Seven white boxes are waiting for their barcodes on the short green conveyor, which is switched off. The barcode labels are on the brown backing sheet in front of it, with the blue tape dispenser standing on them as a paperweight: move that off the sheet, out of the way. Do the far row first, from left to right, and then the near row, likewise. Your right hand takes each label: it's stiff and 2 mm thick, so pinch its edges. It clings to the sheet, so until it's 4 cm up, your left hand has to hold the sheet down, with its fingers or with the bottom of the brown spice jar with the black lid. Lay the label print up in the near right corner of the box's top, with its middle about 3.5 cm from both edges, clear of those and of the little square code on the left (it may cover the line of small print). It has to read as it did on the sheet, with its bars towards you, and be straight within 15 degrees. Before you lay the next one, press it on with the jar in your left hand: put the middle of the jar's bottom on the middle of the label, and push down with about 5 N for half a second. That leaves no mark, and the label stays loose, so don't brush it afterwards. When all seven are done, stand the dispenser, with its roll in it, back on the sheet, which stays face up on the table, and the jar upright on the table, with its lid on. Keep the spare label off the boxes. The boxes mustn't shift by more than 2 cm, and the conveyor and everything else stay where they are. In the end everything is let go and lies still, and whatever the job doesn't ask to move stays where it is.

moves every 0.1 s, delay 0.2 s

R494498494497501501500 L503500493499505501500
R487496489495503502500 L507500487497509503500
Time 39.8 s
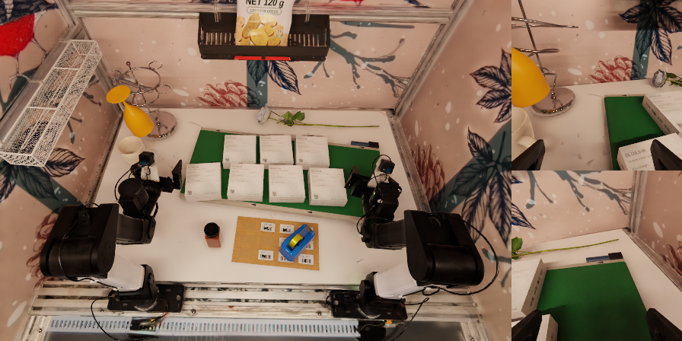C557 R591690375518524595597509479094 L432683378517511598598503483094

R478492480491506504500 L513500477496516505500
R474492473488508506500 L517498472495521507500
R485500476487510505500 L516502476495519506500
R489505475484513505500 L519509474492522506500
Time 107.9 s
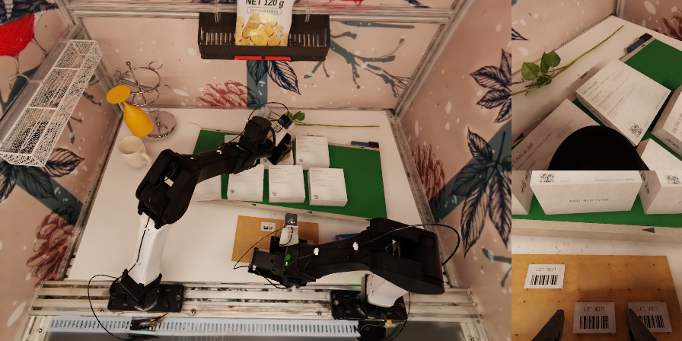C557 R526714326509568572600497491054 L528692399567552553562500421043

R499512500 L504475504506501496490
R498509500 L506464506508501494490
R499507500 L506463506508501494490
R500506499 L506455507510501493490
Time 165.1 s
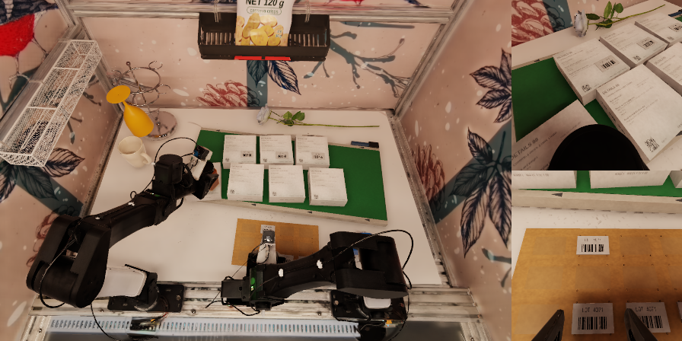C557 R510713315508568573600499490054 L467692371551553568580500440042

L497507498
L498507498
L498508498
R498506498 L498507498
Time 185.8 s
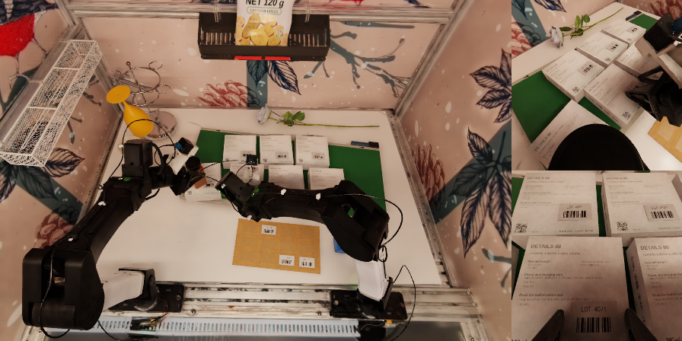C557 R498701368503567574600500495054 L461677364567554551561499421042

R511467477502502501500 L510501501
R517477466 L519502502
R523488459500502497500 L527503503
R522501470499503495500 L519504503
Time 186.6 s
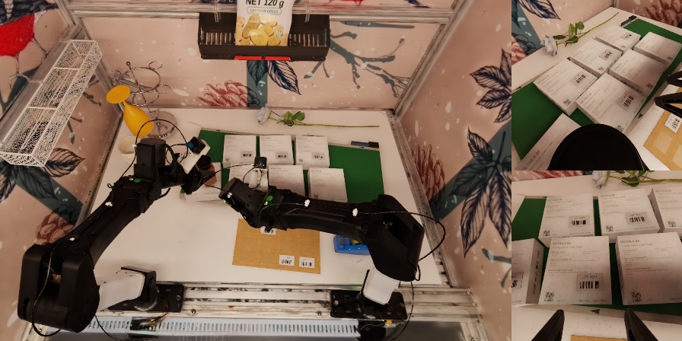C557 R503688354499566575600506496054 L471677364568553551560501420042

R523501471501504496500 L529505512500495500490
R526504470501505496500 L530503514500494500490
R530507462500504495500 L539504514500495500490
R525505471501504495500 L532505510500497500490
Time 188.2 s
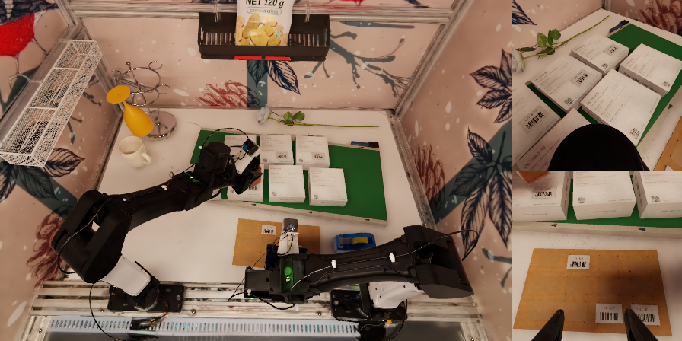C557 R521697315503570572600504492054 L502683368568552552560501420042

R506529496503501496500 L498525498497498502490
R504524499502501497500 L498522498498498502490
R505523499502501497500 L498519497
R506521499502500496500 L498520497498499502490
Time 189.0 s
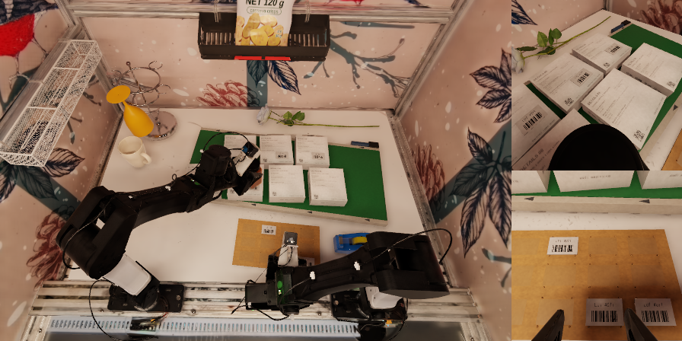C557 R522710312505569572599503491054 L502686369568551553561501421042

R510507500502500494500 L497525496497499503490
R510507500502499493500 L497526496496499503490
R511507500502499493500 L497525496497499503490
R509505501502499494500 L497525496497499502490
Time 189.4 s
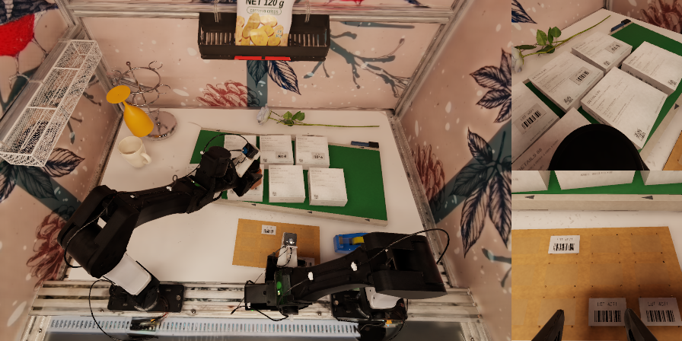C557 R522711312504569572599504490054 L502688369568551553561501421042

R506502501502500496500 L497523496497499502490
R504499502502500497500 L497521496497499502490
R503498502 L498518496497499502490
R502497502 L497518496497499502490
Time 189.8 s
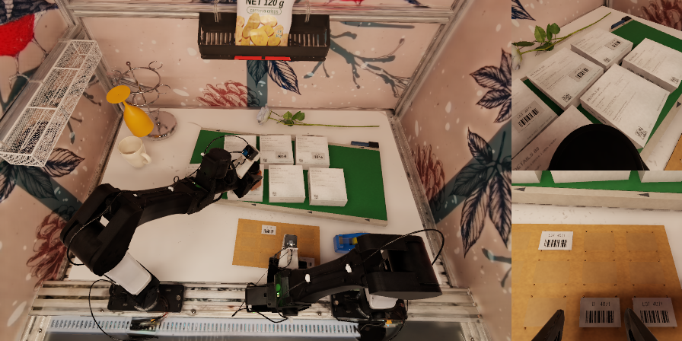C557 R524713312507569572600499491054 L502689369568552553561501421042

R500498502 L497519496497499502490
R500498501 L497518496497499502490
L497517496497499503490
L498510498
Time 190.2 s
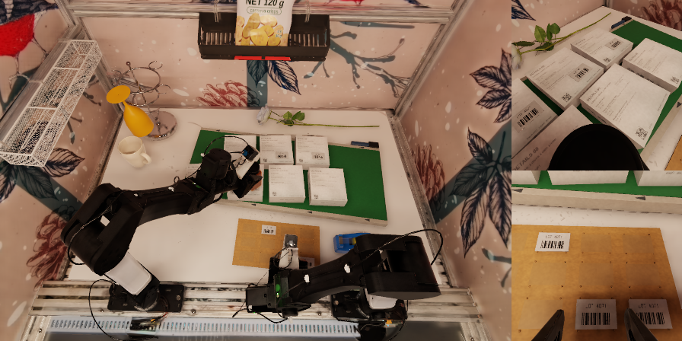C557 R524712312508568573600498491054 L502691368567552552561500421042

L499507498
L499507498
L499506498
L499506498
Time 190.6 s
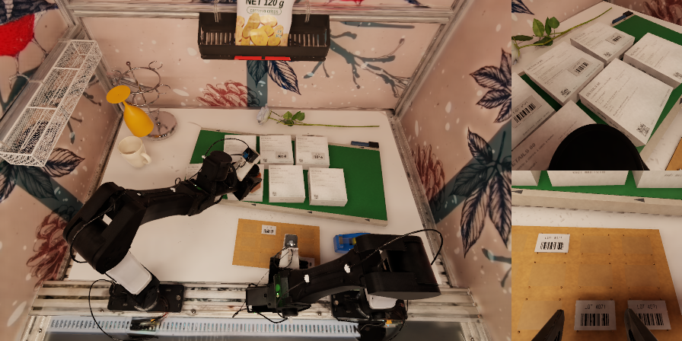C557 R525712312508568573600498491054 L502692368567553553562501421042

L499506498
L499506498
L499506498
L499506499
L499505499
R500507499 L499505499
R502514498 L499505498
R502517498 L502491502502500498490
R503517498 L504479506505501496490
R502514499 L506472508507501494490
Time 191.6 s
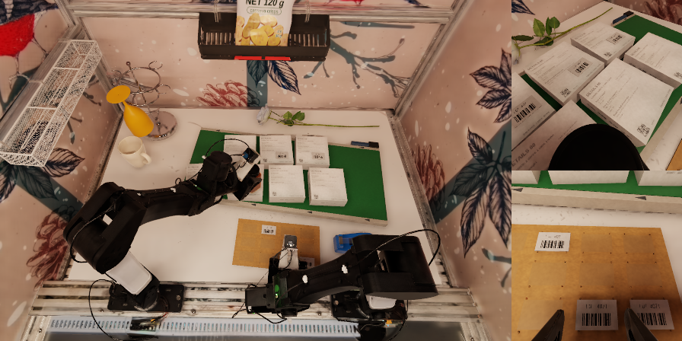C557 R524714312508567573600497491054 L502692368566553553562501421042

R502511499 L507464509509501493490
R502509500 L508458510510501492490
R503507500 L509454511512501491490
R503506500 L510450512513501490490
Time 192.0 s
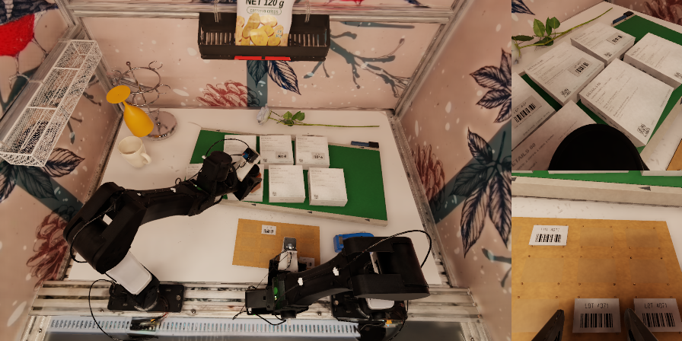C557 R524717312508567573600498491054 L502692368566553553562501421042

R504506500 L510447512513501490490
R505506500 L510445512514501490490
R504506500 L510444513514501489490
R502504500 L510442512514501489490
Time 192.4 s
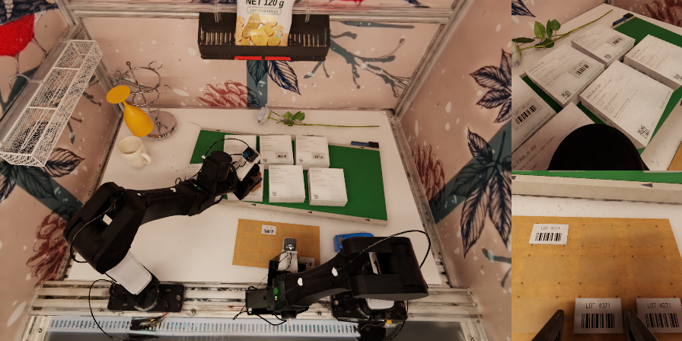C557 R525718312508567573600498491054 L502691369567552554562501421042

R500502500 L510444511514501490490
R500503500 L509446511513501490490
R500504500 L508447510513501490490
R501504500 L508448509513501490490
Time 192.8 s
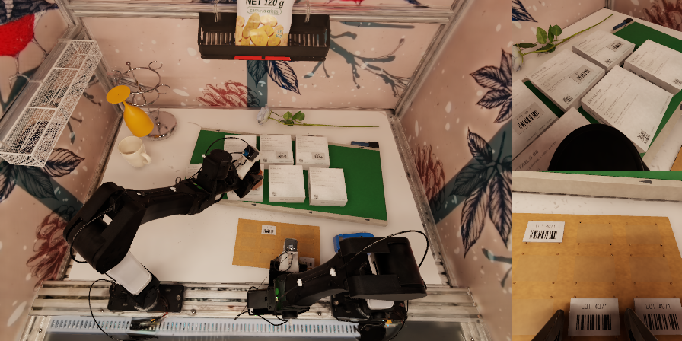C557 R525719312508568573600499491054 L503690370568550554562502421042

R501503500 L508448509513501490490
L508449509512501491490
L507453508511501491490
L505467506508501494490
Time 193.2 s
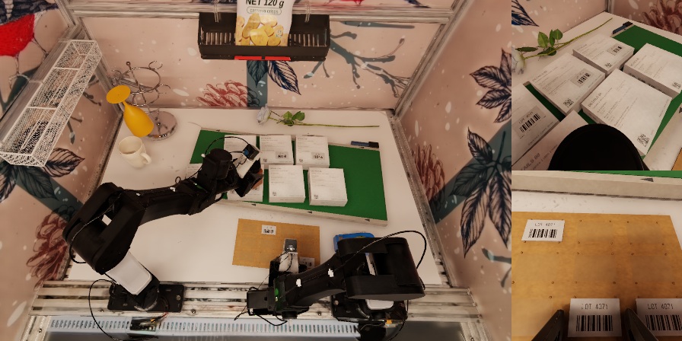C557 R525719312508567573600499491054 L504685371569546556562503421042

L502487502504501497490
L500503499
L499509499
L498509499
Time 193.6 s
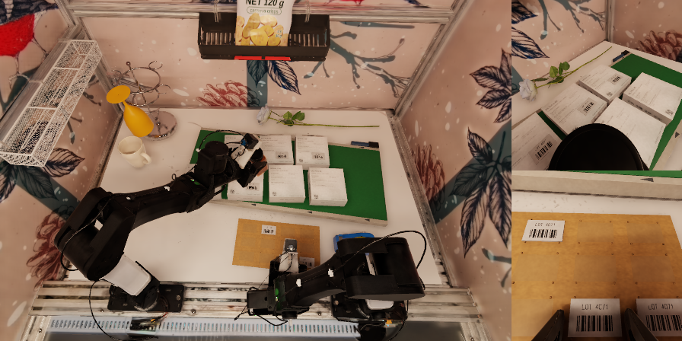C557 R525720312508567574600499491054 L506675373572536559562506421042

L498509499
L499509499
L499509498
L499508499
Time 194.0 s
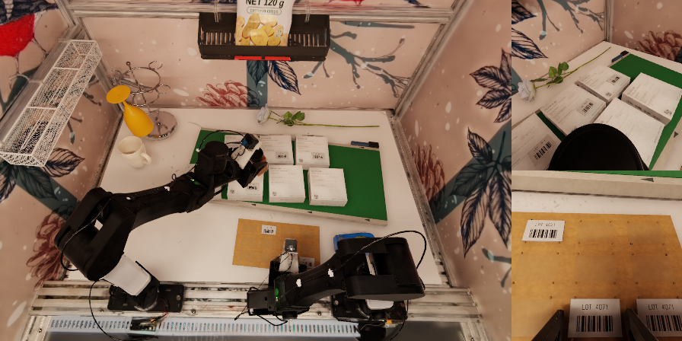C557 R525720312508567574600499491054 L506675372573536559561506421042

L499508499
L499508499
L499508499
L499508499
L499506499
L499503499
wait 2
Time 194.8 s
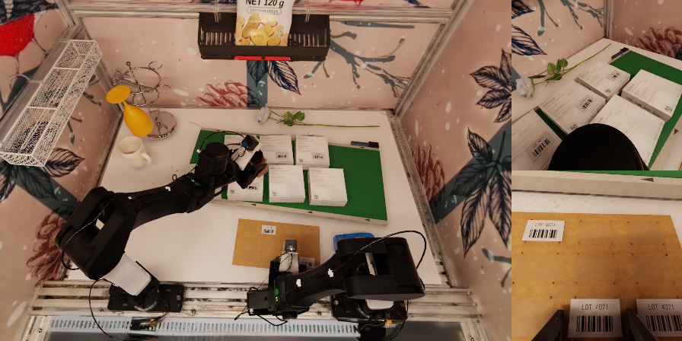C557 R525720312508567574600499491054 L505677372572537558561505421042

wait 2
L498500487499504502490
L496501474498508503490
L494501460496513504490
L494494453497517504490
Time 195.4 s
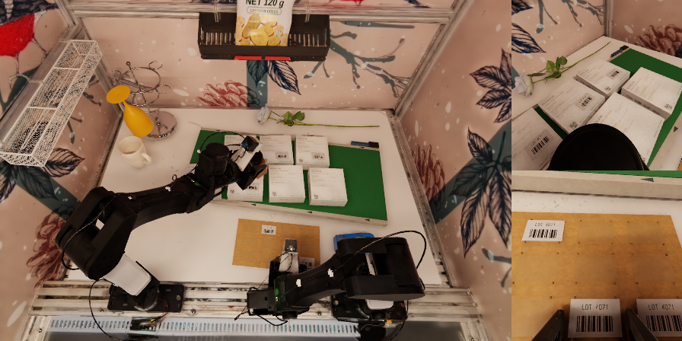C557 R525720312508567574600499491054 L505679370572541556560505420042

L497490456498517503490
L497494453498517503490
L496500450496517504490
L495503447496516505490
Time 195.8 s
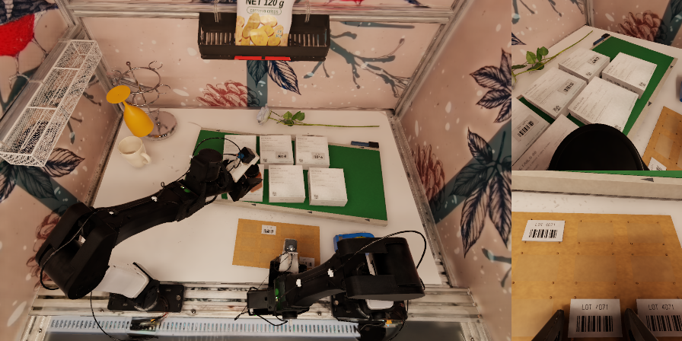C557 R525720312508567574600499491054 L502678358577545545548504413042

L495504447495517505490
L495506447495519505490
L495508452495518505490
L496521461496514504490
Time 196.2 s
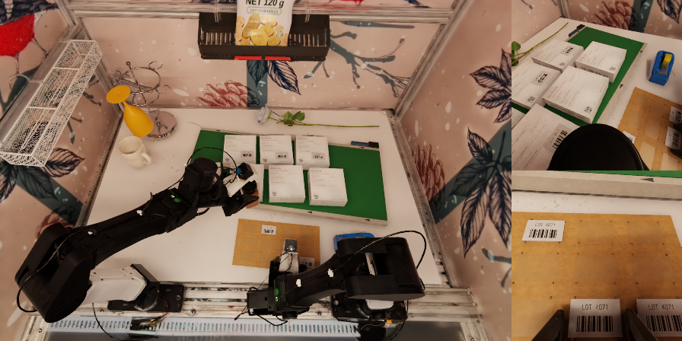C557 R525720312508567574600499491054 L500679343581550531534502406042

L497532468497510503490
L497536474498507502490
L500534485500505499490
L505527496502504496490
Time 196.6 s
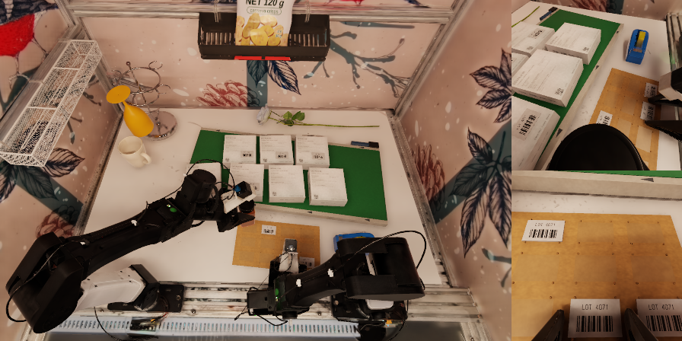C557 R525720312508567574600499491054 L497690332580557519525498403042

L507522501503503495490
L508515502504503495490
L508507503505503494490
L508503503505502494490
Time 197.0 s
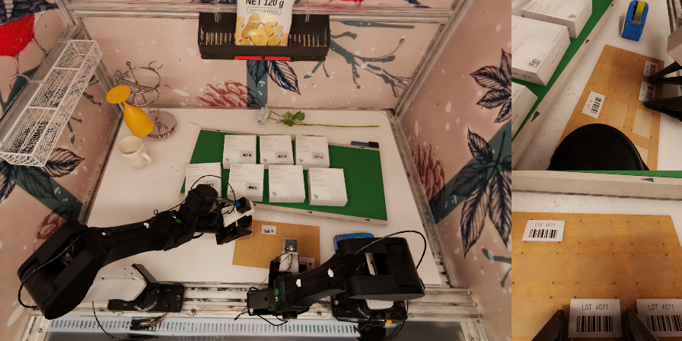C557 R525720312508567574600499491054 L497703330579559517523496403042

L507503502504502495490
L506503501503502496490
L505500501503502496490
L504499500502502497490
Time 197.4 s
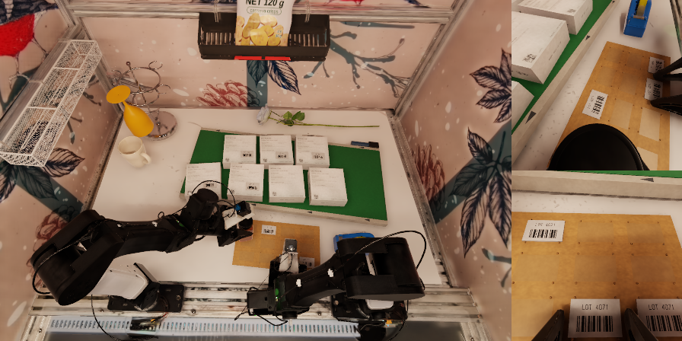C557 R525720312508567574600499491054 L497706331580557518523498403042

L503499499502502497490
L503501499501502498490
L503503498
L502503498
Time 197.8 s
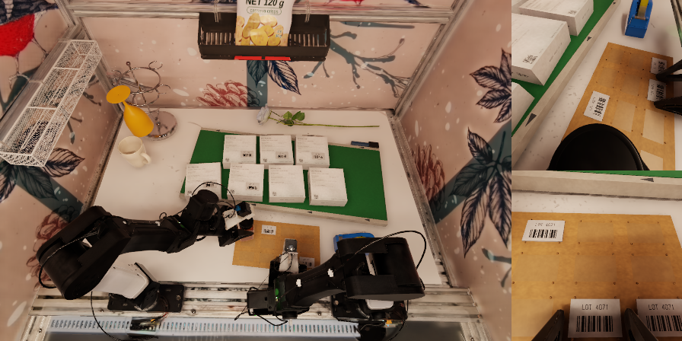C557 R525720312508567574600499491054 L498707331581556519523500403042

L502502498
L502503498
L502504498
L501504497
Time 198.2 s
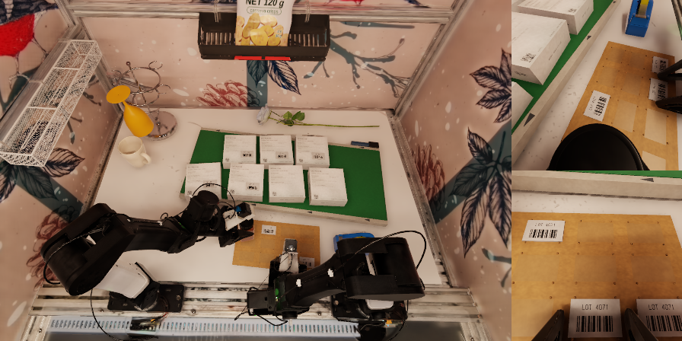C557 R525720312508567574600499491054 L498707331581555519523500403042

L500504497
L500504496
L500504496
L500504496
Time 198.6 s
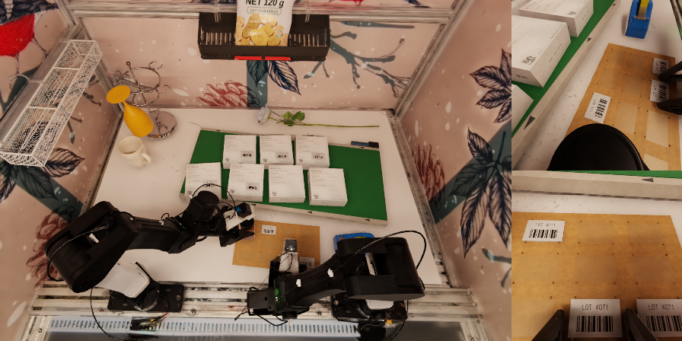C557 R525720312508567574600499491054 L499707331582554519522501403042

L499504496
L499504496
L499504497
L499504497
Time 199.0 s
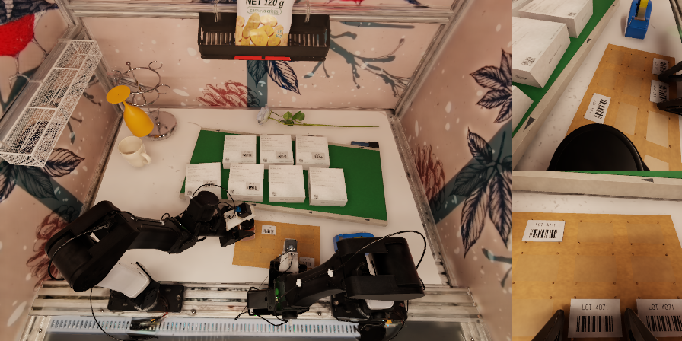C557 R525720312508567574600499491054 L499707331582554519522501402042

L499504497
L499504497
L499504497
R500501499499500500482 L499503497
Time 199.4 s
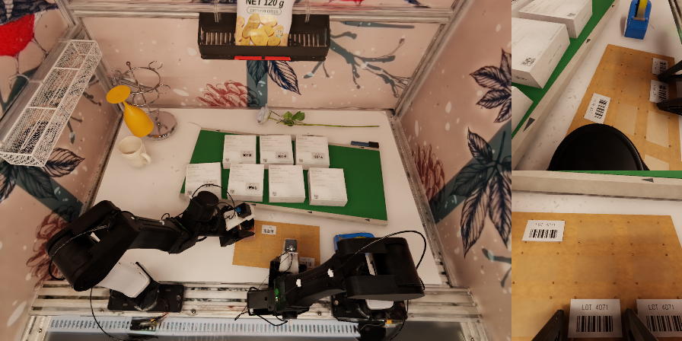C557 R525720312508567574600499491054 L499707331582553519522501402042

R500501499499500500482 L499504497
R502501499498500499490 L499504497
R502501499499500499493 L499503497
R502501498499500499493 L499503497
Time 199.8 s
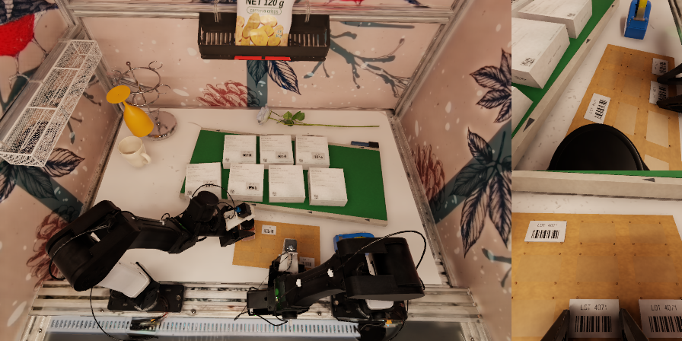C557 R524720312507567574600500491044 L499707331582553519521501402042

R502501498499500499493 L499503497
R502493504 L498503498
R502486509 L498503499
R503471507 L497503499
R503457506 L497503500
R501459505 L497503500
R498454505503500502490 L497503500
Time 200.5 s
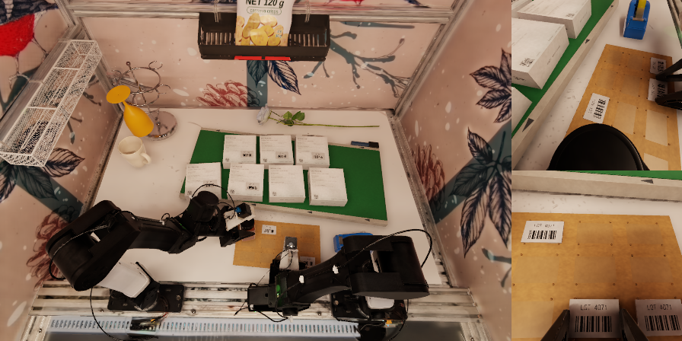C557 R526716313509569571600496491044 L499707331583553518521501402042

R500451505503500501490 L497503501
R500449505503500502490 L497503501
R500448506503500503490 L497503501
R504452508503501502490 L497503501
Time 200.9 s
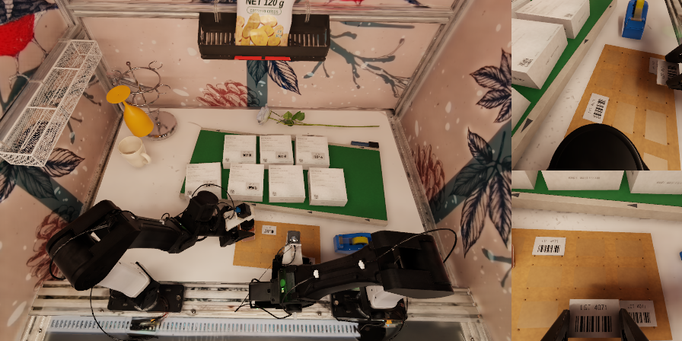C557 R526706313508570571600497492044 L499707331583553517520501402042

R504464507504501501490 L503490507503499498490
R502474506504500502490 L507479511506499495490
R500481505504500502490 L510472514508500493490
R497483505504500504490 L510464514509500493490
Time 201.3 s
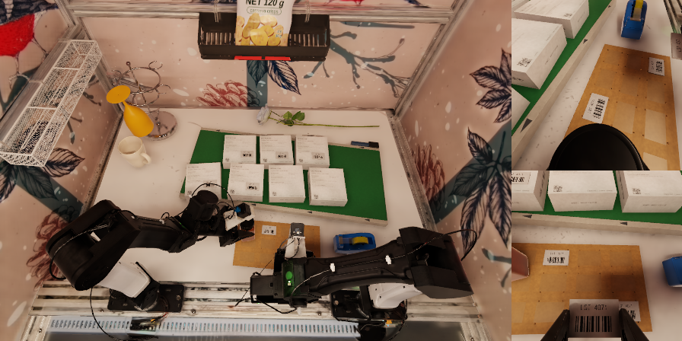C557 R528698313510570571599495491044 L499707331583553516519500402042

R495483505504500505490 L510458513509500492490
R494483505504500506490 L509454513510499492490
R494484505504500505490 L510453514511500491490
R495488505504500504490 L510455514511500491490
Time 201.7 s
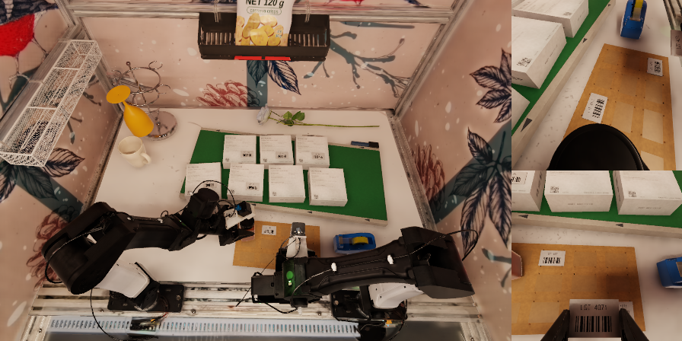C557 R528697313510570571600495491044 L499705331582555515519498402042

R498493504503500501490 L510458513510500492490
R500497503 L510459513510500492490
R500498502 L511458513511500491490
L511457514511500491490
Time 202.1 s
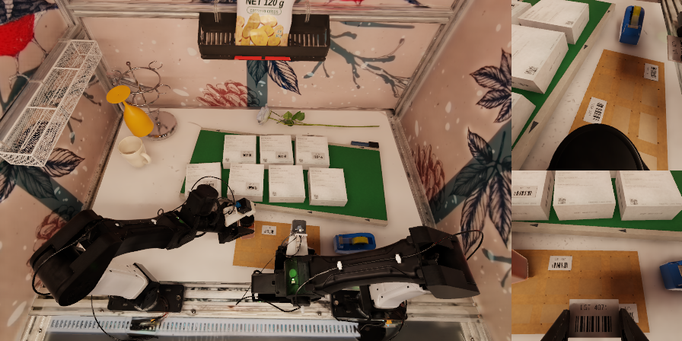C557 R527694314508569572600498491044 L498702331582555515519498402042

L511459513512500490490
L511460514512500490490
L511463514512500490490
L511464514512500490490
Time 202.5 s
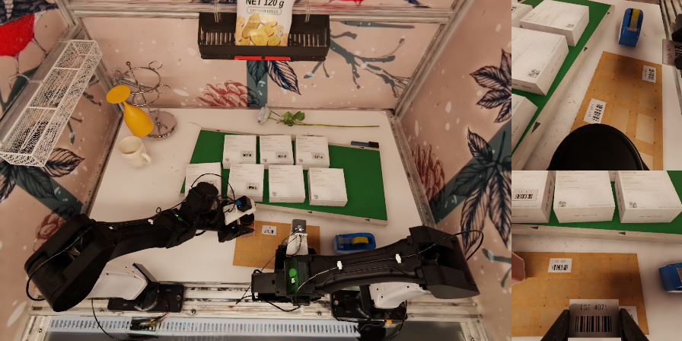C557 R527693315508568573600498491044 L498700331582555515520497402042

L512463514512500490490
L512463515513500490490
L511465514512500490490
L508474511510500492490
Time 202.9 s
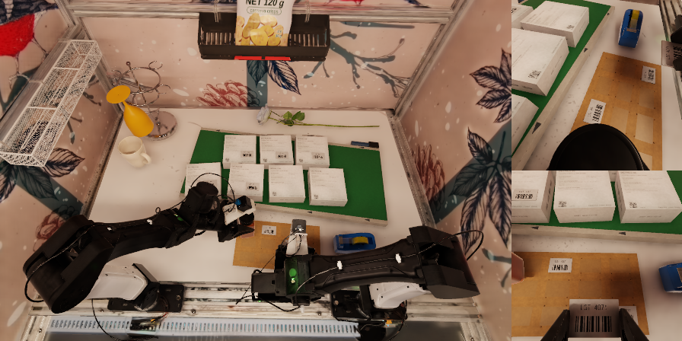C557 R527693315508568573600498491044 L499697332583554516520499402042

L505485507506500495490
L503492504504500497490
L502495503502500498490
L501497502
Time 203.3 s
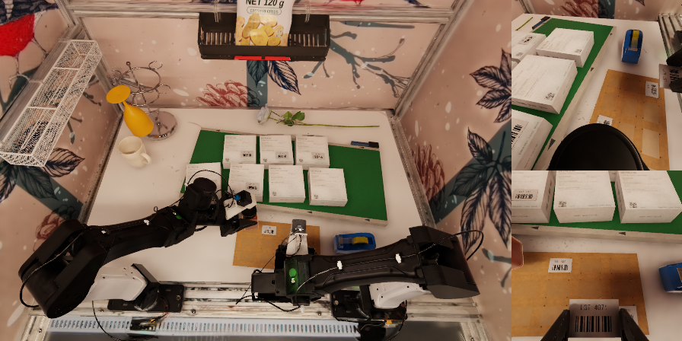C557 R527693315508568573600498491044 L501692334586548519520505402042

hold
hold
hold
hold
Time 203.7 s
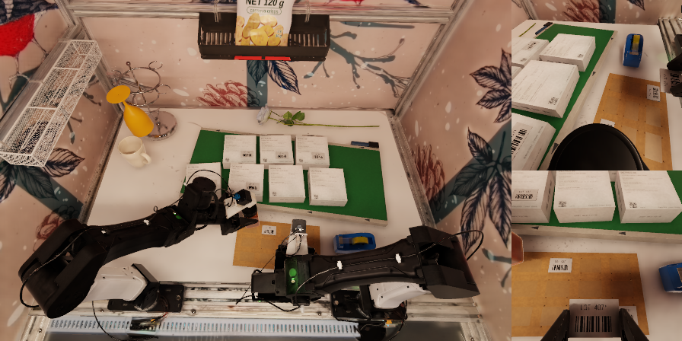C557 R527693315508568573600498491044 L501690335586546520520506402042

R501501512 L499495501499497501490
R502501524500499501490 L497489502499495501490
R503501536 L495482503498492501490
R503503540500496500490 L493480505497490502490
R500505539500494498490 L492485505495489504490
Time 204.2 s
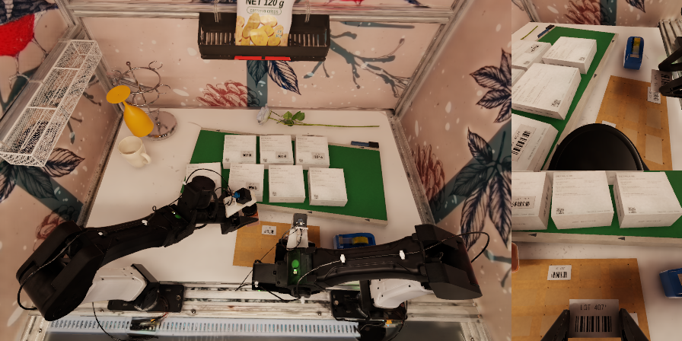C557 R529692321509568572599500488044 L501686336587544523522507403042

R497506540500492498490 L493491508494488505490
R495507540499491499490 L492496510493487506490
R493507539499491500490 L492497512492487506490
R492506540499490501490 L493499517493486505490
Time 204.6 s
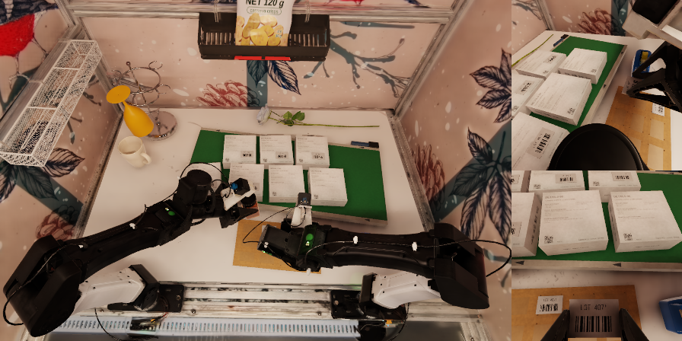C557 R532692335511568573599497488044 L501678338585544530530507405042

R490505541499490502490 L495500521494486504490
R490507540499490502490 L495503524494486504490
R489509541499490502490 L496509528493486505490
R487508542499490502490 L496512531493485505490
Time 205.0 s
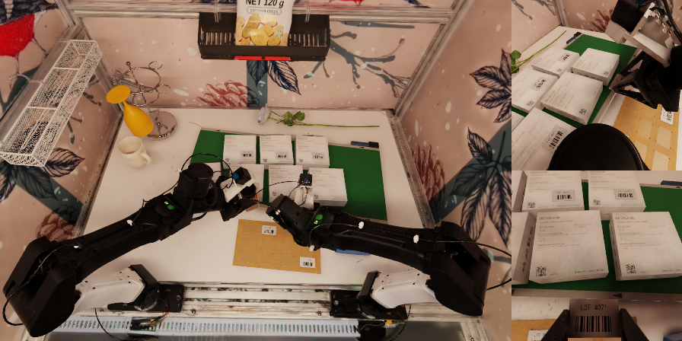C557 R535692349510568573599497490044 L501674344581546537539505408042

R486505541500491503490 L496512531494485505490
R483500531502492505490 L496511522495488504490
R482504524502492505490 L496510522495489503490
R483509519502493505490 L496509522495489503490
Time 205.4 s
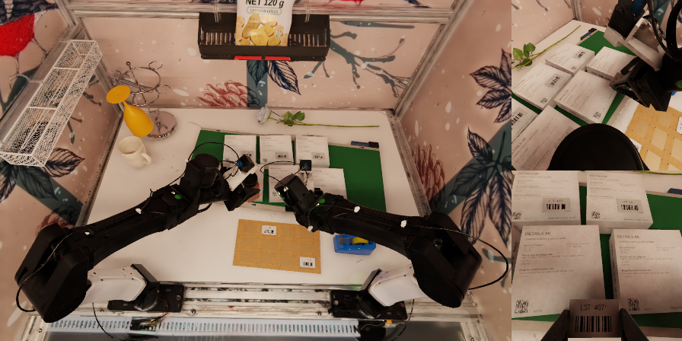C557 R537695360509570571600494494044 L501675352576549543548503412042

R485513519501494505490 L497510524495489503490
R487511517502496505490 L496509520496490503490
R487510512502496505490 L496510516496491503490
R487510508502496505490 L495510513497492503490
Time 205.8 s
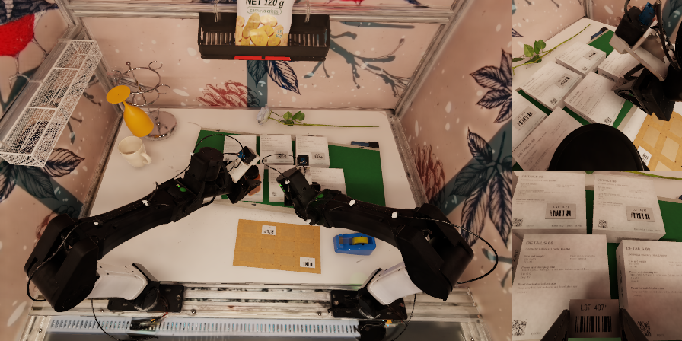C557 R536698364506570571600494497044 L502675357573550547553501415042

R488512506501497505490 L496510511497493503490
R491515504501497504490 L496509511497493503490
R492518502500498504490 L496509511497493503490
R493519501500498503490 L496508511497493503490
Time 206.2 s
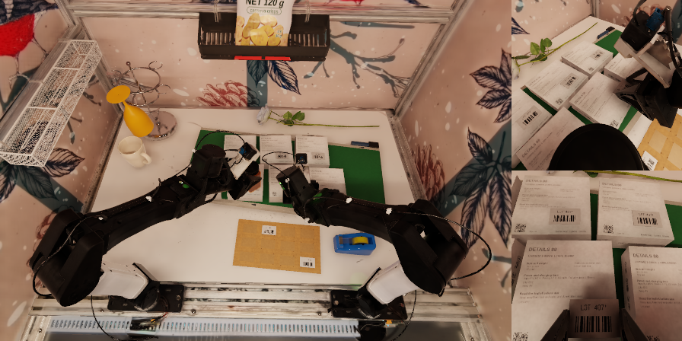C557 R534699367504568573600496498044 L502676360571551549556501417042

R493515501500498504490 L495510509497494503490
R493511501500498504490 L495510506497495503490
R493509501500498504490 L495511505497495503490
R493508501500498504490 L496510504497495503490
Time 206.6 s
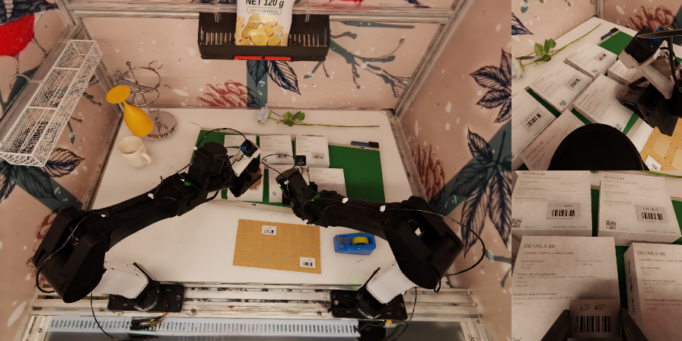C557 R534701367504569573600496498044 L502675362570551550558501419042

R493508501500498503490 L496510504497496503490
R494509500500498503490 L496510503497496502490
R495508500500498503490 L497509502497497502490
R496505500 L497507501498498502490
